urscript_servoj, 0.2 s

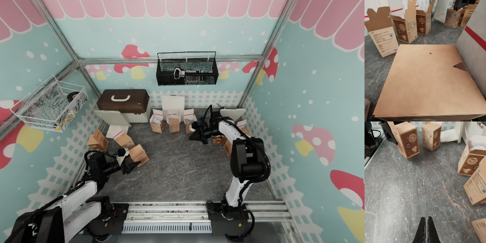R joints 4 107 79 -55 -59 -82, 348 -131 143, -2 86 -51, 100 1 -2, 2. L joints 6 60 10 18 55 27, 249 194 95, 57 -75 -32, -79 -61 1, 70. Camera -55 -76 795, 63 0 -77, 0 -100 0
servoj([0.0638, 1.8734, 1.3761, -0.9623, -1.0295, -1.4261]) # right
rq_move(250) # right
servoj([0.1053, 1.0532, 0.1678, 0.3220, 0.9545, 0.4759]) # left
rq_move(64) # left

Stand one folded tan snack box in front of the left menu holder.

servoj([0.3252, 0.8965, 0.1220, 0.0162, 1.0624, 0.6185]) # left
rq_move(83) # left
